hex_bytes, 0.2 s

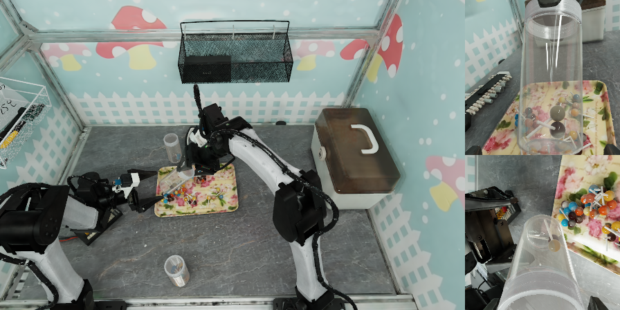R -129 663 476, -67 74 -2, 72 66 20, 56. L -239 734 463, 92 7 37, 35 23 -91, 83. Camera 864, 1 78 63, 100 -1 0

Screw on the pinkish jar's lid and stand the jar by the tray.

7EC90B72272B7D580B86E80D7F6714800800800197
